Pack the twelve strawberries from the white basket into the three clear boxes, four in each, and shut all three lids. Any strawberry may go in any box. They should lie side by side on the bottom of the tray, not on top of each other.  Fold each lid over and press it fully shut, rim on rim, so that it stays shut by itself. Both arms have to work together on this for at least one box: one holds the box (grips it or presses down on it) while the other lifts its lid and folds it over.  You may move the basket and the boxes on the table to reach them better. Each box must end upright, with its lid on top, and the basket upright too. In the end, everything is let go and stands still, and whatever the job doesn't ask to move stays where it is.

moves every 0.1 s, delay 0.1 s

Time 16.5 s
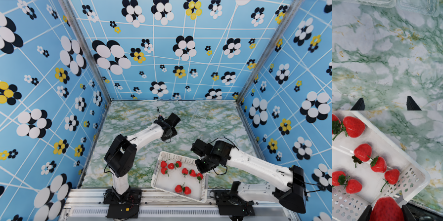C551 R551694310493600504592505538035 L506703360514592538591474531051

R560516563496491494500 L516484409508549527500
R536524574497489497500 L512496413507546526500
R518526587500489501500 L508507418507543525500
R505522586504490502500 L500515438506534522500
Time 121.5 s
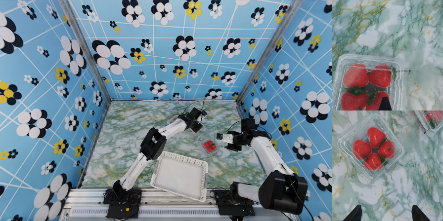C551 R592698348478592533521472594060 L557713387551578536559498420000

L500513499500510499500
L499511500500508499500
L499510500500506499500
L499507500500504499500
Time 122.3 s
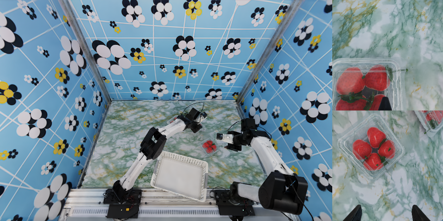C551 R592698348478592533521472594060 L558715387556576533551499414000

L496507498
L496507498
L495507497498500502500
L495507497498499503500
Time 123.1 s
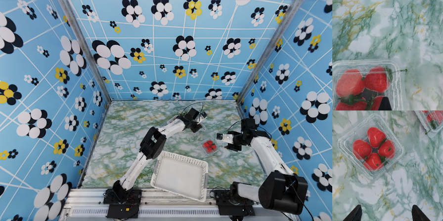C551 R592698348478592533521472594060 L559715388558575532550499413000

L494445496498499503500
L490436499
L485435501
L462459499500499501500
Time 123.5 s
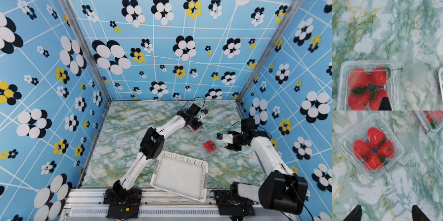C551 R592698348478592533521472594060 L557705387555578530550498414000

L444467499
L424467501502500499540
L416462507506501497540
L417459510509502495540
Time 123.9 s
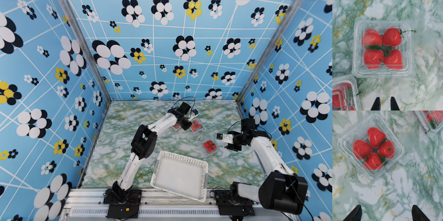C551 R592698348478592533521472594060 L535708385547585524553494415027

L422461510510503495521
L439465508510505495514
L454469506510506495500
L477471504509506495500
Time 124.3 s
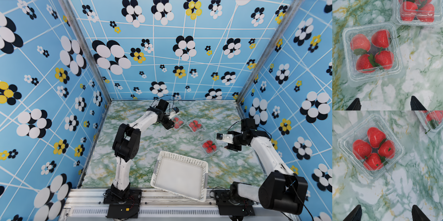C551 R592698348478592533521472594060 L505705387546585526556495417060

L492472502508506495500
L504470502508505495500
L507470502508504495500
L507470502507502496500
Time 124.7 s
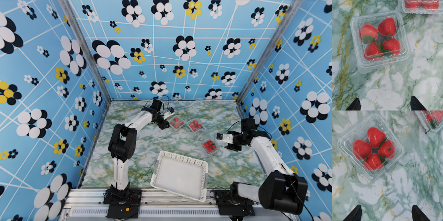C551 R592698348478592533521472594060 L500706387547585525552496415060

L506470503507502496500
L506470504507501495500
L506470504507501495500
L506473504507501496500
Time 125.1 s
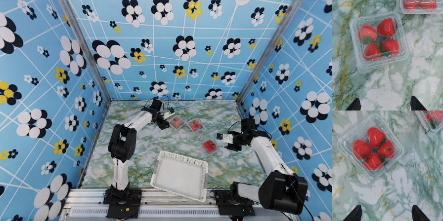C551 R592698348478592533521472594060 L500703387548584526552497414060

L505481503505501497500
L504491503
L503498502
L502500502
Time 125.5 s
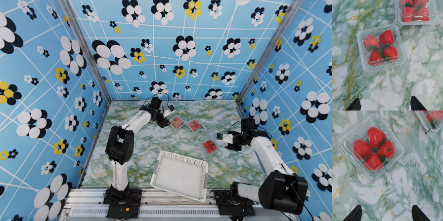C551 R592698348478592533521472594060 L501698387551581529551499414060

L502500502
L501501502
L500501502
L500503501
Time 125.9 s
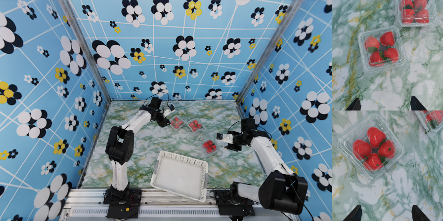C551 R592698348478592533521472594060 L501697388551581530551500414060

L500504500
L500504500
L500504500
L500504500
L500504500
L499504500
L499504500
L500503500
L500503500
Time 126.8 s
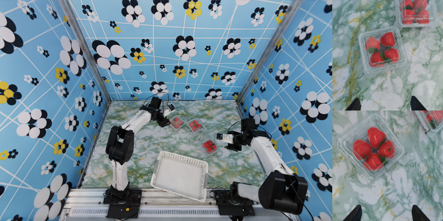C551 R592698348478592533521472594060 L501698388551581530551499414060

hold
hold
hold
hold
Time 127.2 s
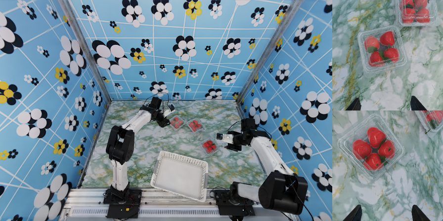C551 R592698348478592533521472594060 L501698388551581529551499414060

hold
hold
hold
hold
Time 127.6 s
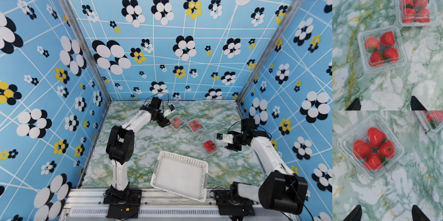C551 R592698348478592533521472594060 L501698388551581529551499414060

hold
hold
hold
hold
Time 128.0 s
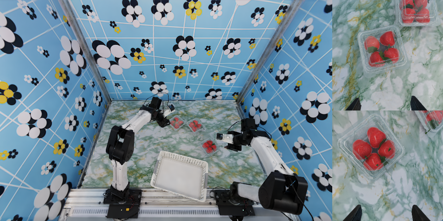C551 R592698348478592533521472594060 L501698388551581529551499414060

hold
hold
hold
hold
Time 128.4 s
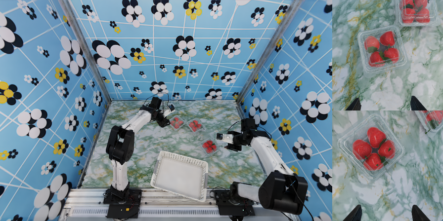C551 R592698348478592533521472594060 L501698388551581529551499414060

done
